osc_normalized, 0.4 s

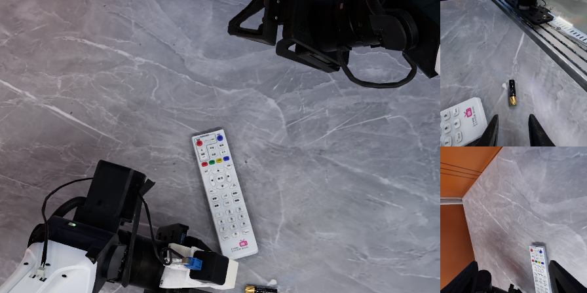R 450 -157 182, 42 59 -69, -21 -68 -70, 75. L 209 -22 43, -43 -75 -51, -87 48 2, 34. Camera 150 -3 768, 30 -10 -95, -32 -95 0

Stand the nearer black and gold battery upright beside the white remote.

[0.000, 0.000, 0.000, 0.000, 0.000, 0.000, -0.63, -0.087, -0.144, -0.133, -0.005, 0.003, 0.091, 0.27]
